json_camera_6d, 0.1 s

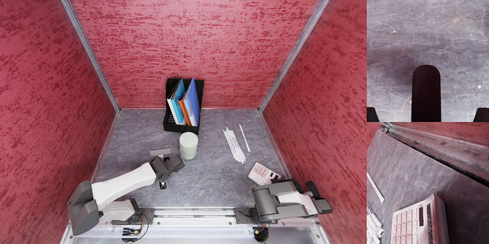R 495 341 801, 16 -28 95, 52 84 16, 52. L -116 275 773, -23 9 97, 97 -9 24, 31. Camera 880, 1 -63 -77
{"right": {"position": [0.495, 0.341, 0.801], "rotation": [0.841, -0.465, -0.277, 0.518, 0.839, 0.165], "gripper": 0.052}, "left": {"position": [-0.116, 0.275, 0.773], "rotation": [-0.111, -0.991, 0.069, 0.967, -0.092, 0.236], "gripper": 0.031}}

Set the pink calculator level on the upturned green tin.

{"right": {"position": [0.504, 0.340, 0.814], "rotation": [0.805, -0.487, -0.338, 0.560, 0.811, 0.167], "gripper": 0.050}, "left": {"position": [-0.051, 0.257, 0.751], "rotation": [0.168, -0.977, 0.132, 0.986, 0.169, -0.001], "gripper": 0.000}}
